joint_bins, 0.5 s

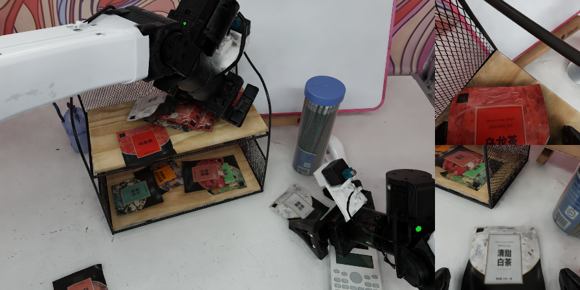R joints 9 100 12 54 -29 -19, 303 -173 26, 65 59 -48, 68 -73 2, 93. L joints -39 113 100 -37 -9 2, 430 -7 186, 58 -26 -77, -55 -82 -14, 94. Camera -65 -5 572, 70 1 -71, -1 -100 -2

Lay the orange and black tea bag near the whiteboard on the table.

128 128 128 128 128 128 254 128 128 129 128 130 127 255
